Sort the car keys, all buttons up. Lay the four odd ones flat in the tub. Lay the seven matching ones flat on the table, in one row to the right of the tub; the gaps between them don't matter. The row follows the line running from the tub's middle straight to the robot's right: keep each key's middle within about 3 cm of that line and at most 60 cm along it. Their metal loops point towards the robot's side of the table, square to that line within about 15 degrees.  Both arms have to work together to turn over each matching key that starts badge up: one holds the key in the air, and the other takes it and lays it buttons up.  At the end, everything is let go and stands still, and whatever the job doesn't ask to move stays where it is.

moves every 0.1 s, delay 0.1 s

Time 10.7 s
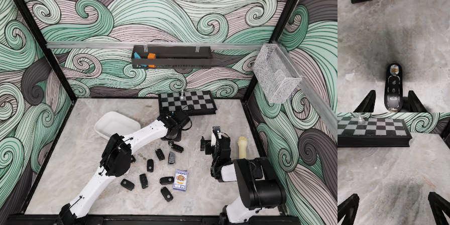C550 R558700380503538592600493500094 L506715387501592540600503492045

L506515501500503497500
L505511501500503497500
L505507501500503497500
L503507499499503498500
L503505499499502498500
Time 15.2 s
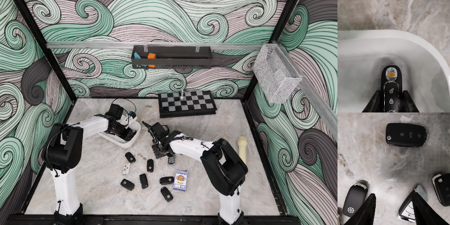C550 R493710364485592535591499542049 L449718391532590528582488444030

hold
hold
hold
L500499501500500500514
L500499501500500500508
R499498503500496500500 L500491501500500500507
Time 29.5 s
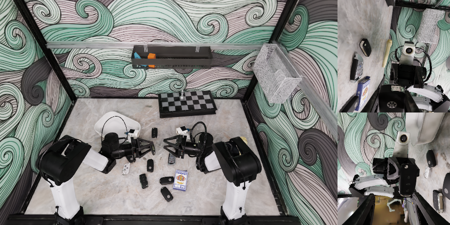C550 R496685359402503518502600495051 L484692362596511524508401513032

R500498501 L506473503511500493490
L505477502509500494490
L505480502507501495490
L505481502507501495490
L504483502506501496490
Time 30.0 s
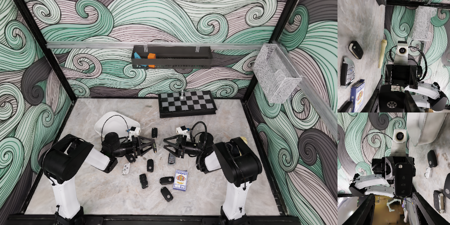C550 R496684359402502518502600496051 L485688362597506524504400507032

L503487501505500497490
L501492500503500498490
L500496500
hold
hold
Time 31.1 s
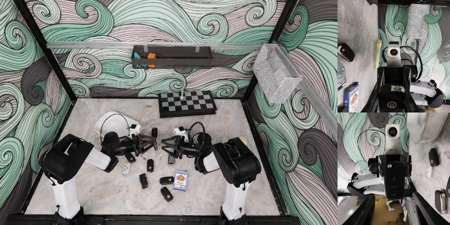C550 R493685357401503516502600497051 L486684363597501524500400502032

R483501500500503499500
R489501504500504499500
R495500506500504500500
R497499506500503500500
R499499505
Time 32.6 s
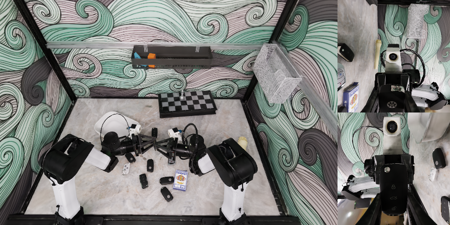C550 R486685356402503518503600497033 L486684363597500524500400502032

hold
L500501500500500501519
L500502500500500501519
R507501502 L494501498500500501517
R514501504 L488499497
R516503507500501497490 L483500493502499502500
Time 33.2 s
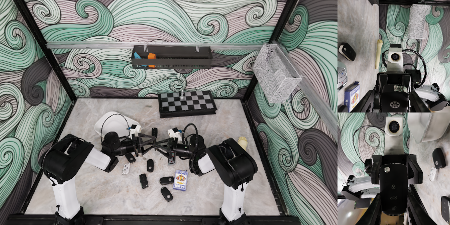C550 R487685356402503518503600497033 L486685363597502524501400503050

R517505510501502495490 L479502490502499505500
R512506512503503489490 L481503487503499509500
R509504514506504485490 L483505487504499513500
R508503521509506478490 L483511487503498519500
R509510526509508471490 L481519486502497524500
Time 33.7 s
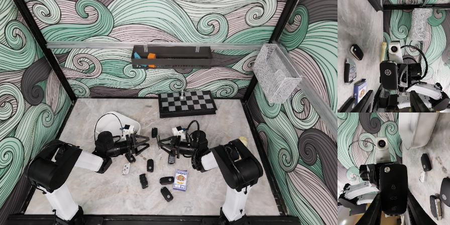C550 R491686362404515523515599498033 L479684361595510528511401499050

R510522532508510461490 L478527486501496529495
R511531534507511454490 L475534486500495532495
R512539533506511447490 L473538485499495538500
R513543530504509443490 L471537486500495542500
R516549530502508440490 L468536485500496546500
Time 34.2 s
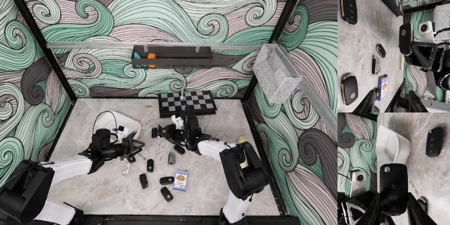C550 R490688377422548539554584505033 L471688357586538534542409497046

R521555530499508438490 L466538482499497549500
R524556528496507438490 L463541480497498552500
R526552527495505439490 L461540479496499553500
R527548521494504447490 L459537480496500552500
R529546515493503454490 L457535482495500551500
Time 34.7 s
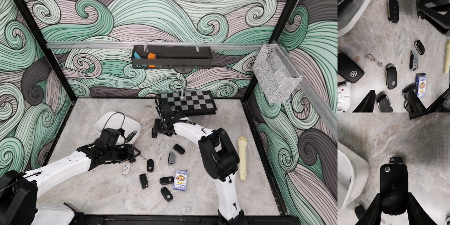C550 R488705395476587544596526501033 L463698351548580535587450496046

R529542503494502467490 L458535484494500547500
R525537498495502479490 L460532485494500542500
R520527493496501487490 L467525488495500532500
R514520496498500492490 L473520491497499524500
R511516495498500494490 L481512495499499515500
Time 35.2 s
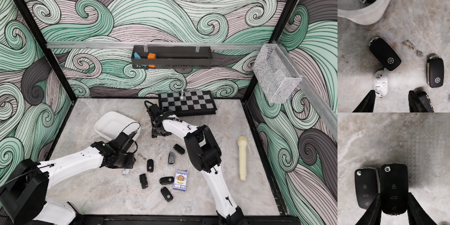C550 R493716397498591540600503498033 L453709346511595529599490496046

R509514495498500495490 L488506498500499509500
R508512496498500496490 L492503499500500506500
R507511497499500496490 L493503498499500505500
R507510496498500496490 L494503498499500504500
R507511496498500496490 L495503498499500504500
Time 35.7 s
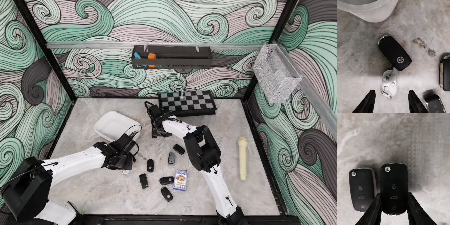C550 R494717397500591540600501498033 L451710346504596529600497496046

R507509496498500497490 L496503498499500503500
R505507496 L497502499
R503502498
hold
hold
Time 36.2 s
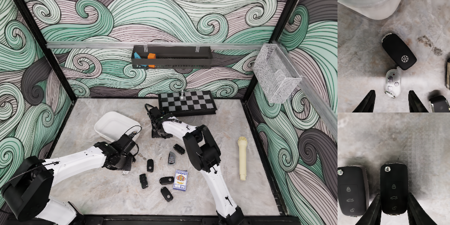C550 R495720396502592539600498498033 L449711345501596528600500496046

hold
R501499500500500500514 L502508502500502500500
R501499500500500500513 L502516503500504500500
R500494500500500500512 L502523503501503500500
R500489500 L502527501
R500479500 L501522500
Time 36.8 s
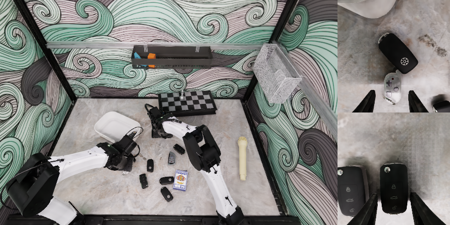C550 R495720396502592539600498498045 L450715346500596527600502494046

R499468501 L501515502
R499462498 L502508503502500498500
R499460493502498501500 L501506502
R502461480501496501500 L499506499
R501460470501494501500 L498506498
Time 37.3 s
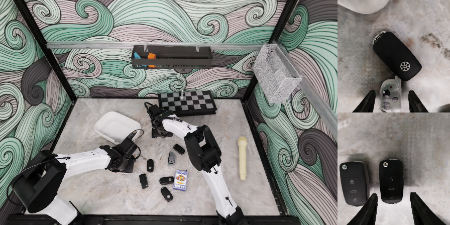C550 R496715394504593537600496499045 L450719346501596528600501493046

R502465455499491501500 L498506498
R501471446498488501500 L498505498
R502478440498486501500 L498505497
R500481439498485502500 L498504498
R498484441498485504500 L499502499500500499460
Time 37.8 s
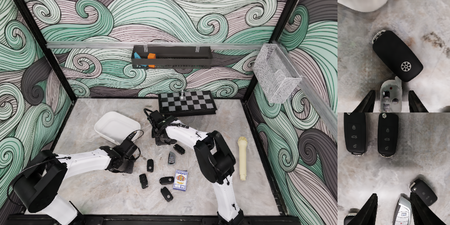C550 R500707372503594533599492513045 L450720346501596528600501493046

R496486443499484505500 L500500500500500499460
R497489442499484505500 L500499500500500499472
R497491442499484505500 L501497499500500499472
R497493442498484505500 L501489499500500499472
R497495442498485505500 L501481499
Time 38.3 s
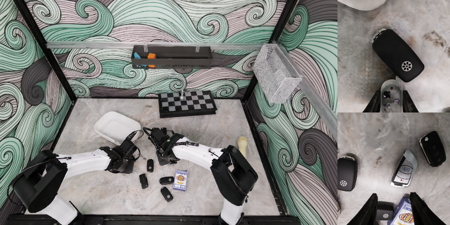C550 R502706350497595530595493531045 L450721346501596529600501493029

R498497441498485505500 L500464500
R499499440498486505500 L501448503
R499501443498487505500 L497438512501501499490
R499502447498488505500 L490438517500502500490
R499503456497492505500 L477447528497504503490
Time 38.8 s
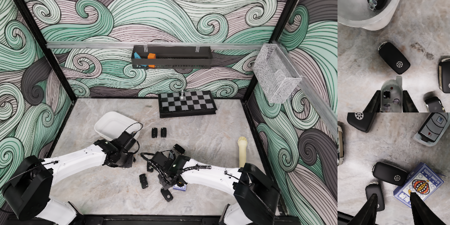C550 R503708324491596526584493554045 L450704351503595532600499493029

R499504463497495505500 L470453537496507504490
R498504474498498505500 L466463548496510505490
R497504481498500505500 L466475553496513505490
R496500489498502505500 L466487556496516505490
R495497495499502505500 L467492559497517504490
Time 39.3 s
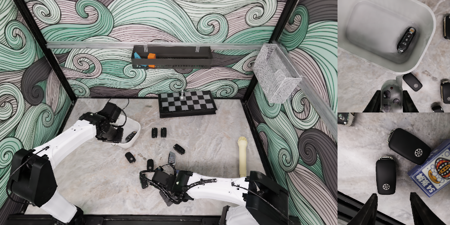C550 R504711313489596524580494559045 L436690374500595532599504489029

R495495497499502505500 L468498563498517504490
R496495497499502505500 L469503564499517503490
R497496496499502504500 L472513561500516502490
R497496496499502504500 L474521557500514502490
R497497497499501503500 L482528543500512501490
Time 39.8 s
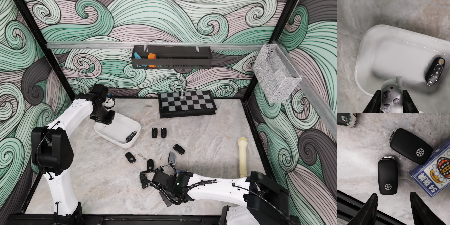C550 R504711313487596525581496558045 L422694399498595531597509476029

R498498498 L489532534501510500490
R499500498 L497537520501507499490
L501540516503505498490
L504537511504503497490
L505535508503502497490
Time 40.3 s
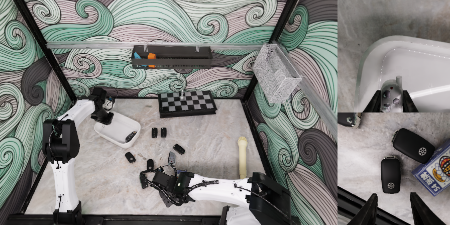C550 R503710313485596524582498558045 L416712407498596528594511468029

L505524510504501497490
L505515511504501497490
L504507509504501497490
L504503507503501497490
L504502504501501497490
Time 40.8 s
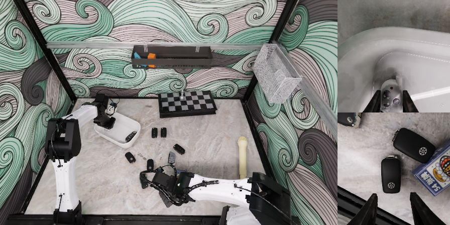C550 R503710313485596524582498558045 L416719408499595530594511468029

L504501503
L504501503
L504501503
L503501503
L502499503
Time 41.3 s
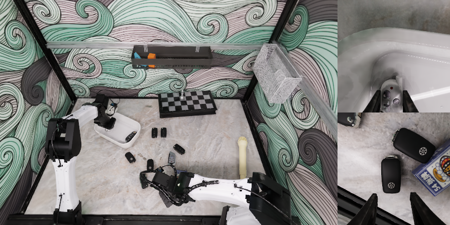C550 R503710313485596524582498558045 L417720408500596530594510467029

L502497504
L501497504
L500497503
hold
hold
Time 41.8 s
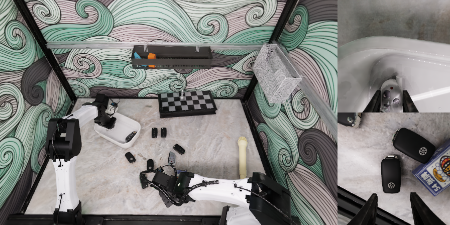C550 R503710313485596524582498558045 L417719409502595530594509467029

hold
R498508500 L500500500501500501514
R495517499 L500500500500500501510
R496525499 L499494500500500501508
R498529500 L498489499
R498523502 L498477498
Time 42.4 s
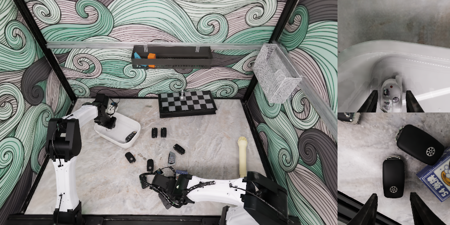C550 R503716312486596523581498559045 L417718410502595531594509467038

R496515503 L499468496
R495508503 L499459495
R497506502 L499453493
R500506501 L501454489499499499500
R502506500 L505458483499499497500
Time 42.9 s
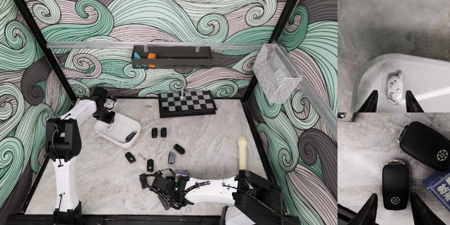C550 R501719312484596524581499559045 L417709412502595531594509467038

R503506500 L514461475500497488500
R503506500 L523462470501496480500
R503505500 L534465463500495470500
R502503501 L542468461500494462500
R501500501500501500460 L547471462499493457500
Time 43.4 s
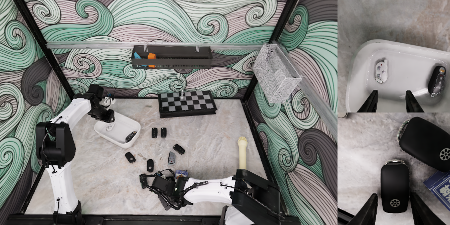C550 R502720312485596523581499558045 L424698403518593531595492469038

R500499501500500500460 L549472464498493454500
R501498501500500500468 L551471466497494453514
R500497501500500500468 L552470467496495452514
R500488500500500500468 L552469467494497452508
R500479500 L552468467493498452500
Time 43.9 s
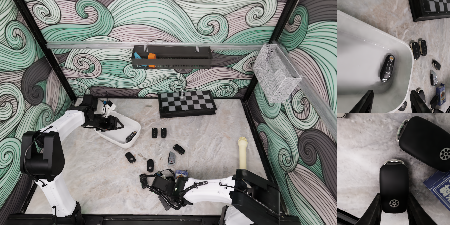C550 R502720312485596523581498558033 L440694387560575528580444480051

R499465503500499501490 L550468467492500454500
R497453506501498502490 L548468467492502456500
R495454512504488505490 L545468471494504461500
R498462517506479506490 L541468474495505465500
R499470522511466508490 L534468479497505470500
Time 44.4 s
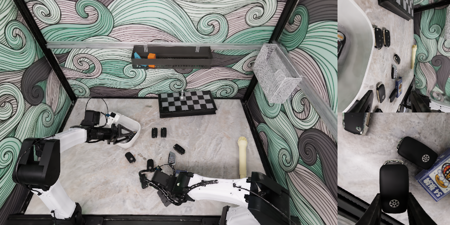C550 R501709315481595525579500561033 L456692375588542522544410494051

R495472526515455511490 L529469481498505473500
R490474527521448514490 L526470483499505477500
R484474529526444516490 L524474483499505479500
R478472528532442518490 L523480483499505482500
R474470529537442520490 L521486481498505484500
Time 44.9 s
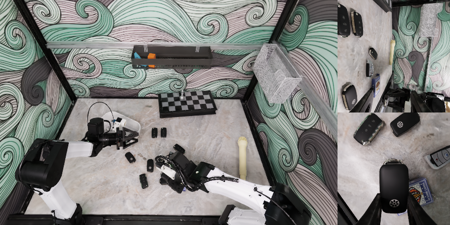C550 R504702327459587528547493588033 L466686368597516518517401499051

R473467529542444521490 L520487482498505486500
R472464529546446522490 L518486483499504488500
R472464529550450522490 L516488484501503491500
R473464529552453523490 L514492485501501493500
R474463529556457524490 L508494490501500496500
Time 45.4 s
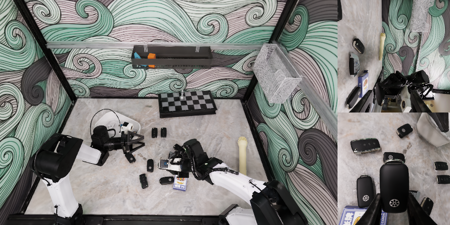C550 R500698341429564529499459591033 L474685363599504512503400503051

R475460530559460525490 L504496495
R475458530562464525490 L500496498
R477455530564468526490 L500498498
R478454529561474525490 L500498498
R479451529559479524490 L500499498
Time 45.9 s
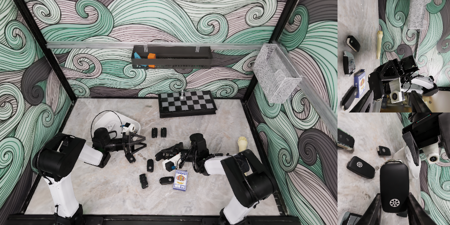C550 R493697354408530524486416552033 L476684362599501511501400502051

R479450524549485520490 L500499497
R481455519539489515490 L500499497
R488464509527492510490 L500499498
R493474503518494506490 L500498499
R497484498512495504490 L500497500
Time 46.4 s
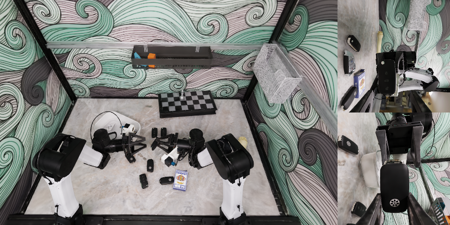C550 R487687364402504520498401511033 L475685361599501512501400503051

R497489498508496503490 L500498500
R498491499507497502490
R498492499506497502490
R498493499505497501490
R499495500503498501490
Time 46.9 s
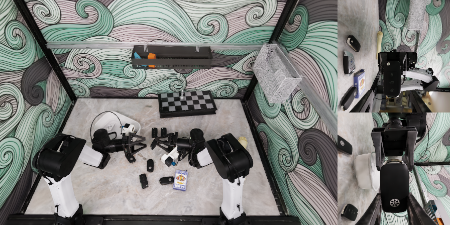C550 R487684363401500517500400504033 L475685361599501512501400503051

hold
hold
hold
hold
hold
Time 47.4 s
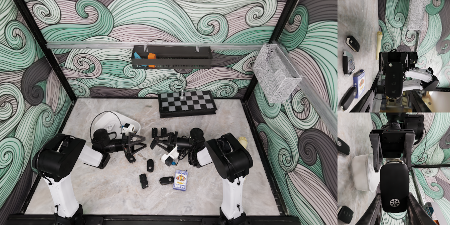C550 R487684363401500515501400502033 L475684361599501512500400502051

hold
L502500500
L504499501
L511498500
L516498500501499500500
L521498498
L521498497
L516498500
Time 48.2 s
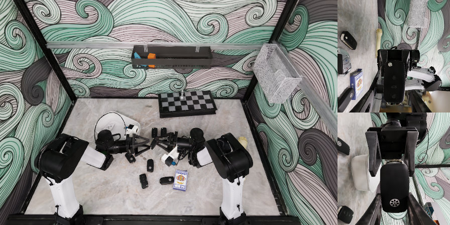C550 R486684363401500515501400502033 L481684358600501510501400502051

L510498502501497500500
L505498505501497500500
L503498505
L501498504
L501498504
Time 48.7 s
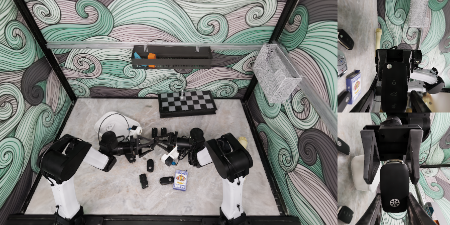C550 R486684363401500515501400502033 L485684357599501511501400502051

L501498503
L501499503
L501499503
L501498502
L500499502500499500460
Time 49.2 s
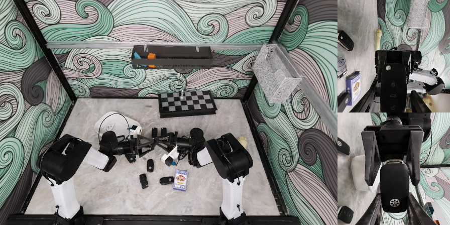C550 R486684363401500515501400502033 L485684358599501512501400502051

L500500501500500500460
L500500500500500500468
L500500500500500500468
L500500500500500500468
hold
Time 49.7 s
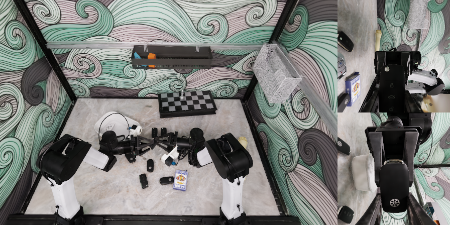C550 R486684363401500515501400502033 L485684358599501512501400502033

R500500500500500500518
R500500500500500500518
R508500496500500500517
R516500493
R526502493493503497500 L493499503
R533500494486505495500 L487499506
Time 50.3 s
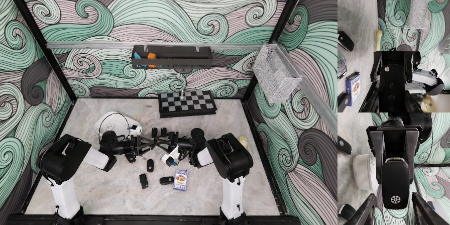C550 R489685363401501516500400504050 L485684358599501512501400503033

R537497497475509493500 L487501510502499502490
R540500499466513491500 L490502512502498504490
R542511500455518489500 L498505513504497509490
R544520500447523489500 L503507514505495513490
R544525501443528490500 L509513522508490523490
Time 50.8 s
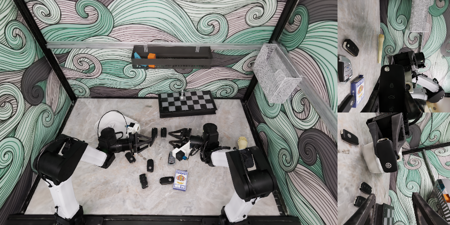C550 R505681366407518532496408539050 L483684363598507517507400499033

R544524503443531492500 L514522528509485531490
R545522503446535494500 L519531533510483541490
R545520502448538496500 L518540536509481548490
R545518501451542498500 L515548537508480553490
R545514502454545500500 L512553537507480557490
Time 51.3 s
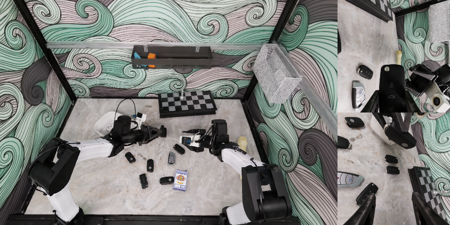C550 R522687370427549548518447583050 L495683376584539538547413485033

R546512503459548501500 L509563536503481560490
R547510504462551502500 L505569535501482562490
R548509505467553503500 L498567531499483561490
R548506506471556504500 L494562527498485558490
R549504507476558505500 L487557520496487551490
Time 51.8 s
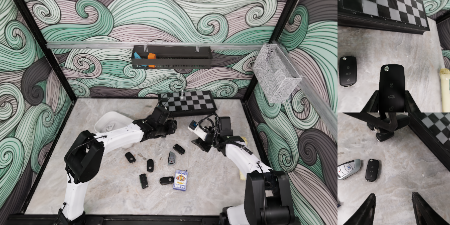C550 R536691372455571554563482576050 L509695390545572553588453489033

R550503508480559505500 L483553513494489545490
R548503508485557505500 L478550506493492536490
R546505508488554504500 L478546502493493529490
R539505505492543503500 L477547496493495522490
R533503504495534502500 L480547495495497516490
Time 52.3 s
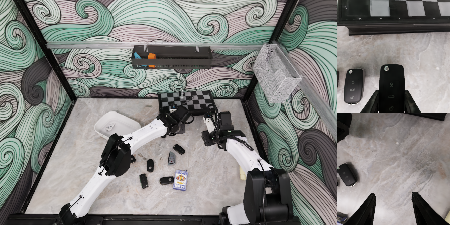C550 R551692376489582556597497523050 L513707398510583555599489498033

R522499502498521502500 L482544493496498512490
R514497502500512501500 L486539495497498509490
R508497501501506500500 L491529498498498506490
R505496501501504500500 L494521501500498504490
R504496501 L494521500499498504490
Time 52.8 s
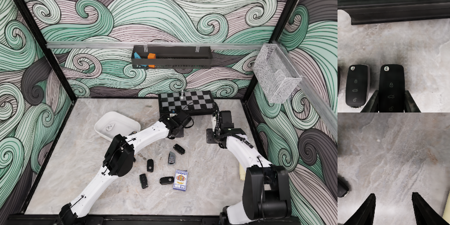C550 R557693376499584554600500501050 L509715396503585553600497499033

R503496501 L494521499499498504490
R503496502 L493522499498498505490
R502496501 L493522498498498505490
R501497501 L493520498498499504490
L495513498499499503490
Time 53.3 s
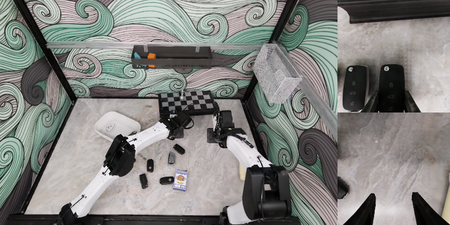C550 R558693376501584554600500499050 L509718397501585552600499500033

L497504499
hold
hold
hold
hold
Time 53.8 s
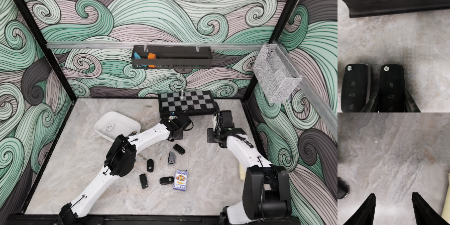C550 R558693376501584554600500499050 L508720396498585552600502500033

L501500500500500499514
L501500500500500500514
L500491500500500500513
L500482499
L500470496
L499460493499500500500
